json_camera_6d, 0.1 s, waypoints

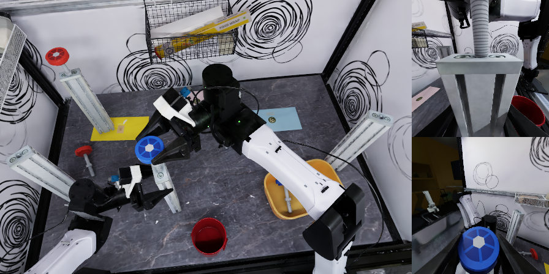R -111 23 507, -80 53 -29, -60 -68 43, 58. L -106 111 660, 95 -30 12, 32 83 -46, 61. Camera 865, -1 -50 -87
{"right": {"position": [-0.111, 0.023, 0.507], "rotation": [-0.032, -0.515, -0.856, -0.599, -0.676, 0.429], "gripper": 0.058}, "left": {"position": [-0.106, 0.111, 0.660], "rotation": [-0.040, -0.478, -0.877, 0.322, 0.825, -0.465], "gripper": 0.061}}

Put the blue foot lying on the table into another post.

{"right": {"position": [-0.108, 0.029, 0.509], "rotation": [-0.012, -0.494, -0.869, -0.592, -0.697, 0.405], "gripper": 0.039}, "left": {"position": [-0.105, 0.113, 0.663], "rotation": [-0.029, -0.493, -0.870, 0.324, 0.818, -0.475], "gripper": 0.039}}
